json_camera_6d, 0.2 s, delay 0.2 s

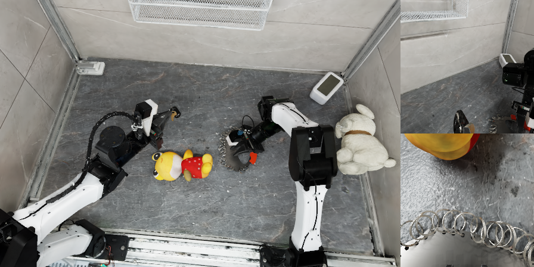R 126 61 976, -68 54 49, -34 -83 44, 22. L -94 -53 770, 67 -63 39, 74 60 -31, 2. Camera 924, 1 -46 -89
{"right": {"position": [0.126, 0.061, 0.976], "rotation": [-0.649, -0.135, -0.749, -0.338, -0.830, 0.443], "gripper": 0.022}, "left": {"position": [-0.094, -0.053, 0.770], "rotation": [0.042, -0.498, -0.866, 0.739, 0.599, -0.309], "gripper": 0.002}}

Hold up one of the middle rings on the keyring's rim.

{"right": {"position": [0.121, 0.058, 0.965], "rotation": [-0.595, -0.150, -0.789, -0.358, -0.830, 0.428], "gripper": 0.021}, "left": {"position": [-0.094, -0.053, 0.770], "rotation": [0.041, -0.498, -0.866, 0.739, 0.599, -0.309], "gripper": 0.000}}
